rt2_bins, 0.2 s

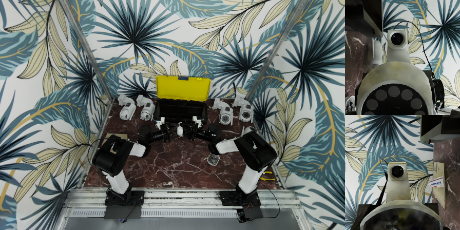R 337 0 173, 35 94 -1, -1 0 -100, 62. L 321 31 180, 35 -94 1, -2 1 100, 80. Camera -125 58 884, 62 0 -79, 0 -100 0

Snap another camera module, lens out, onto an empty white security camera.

0 128 128 128 128 128 128 114 128 128 128 128 128 128 28
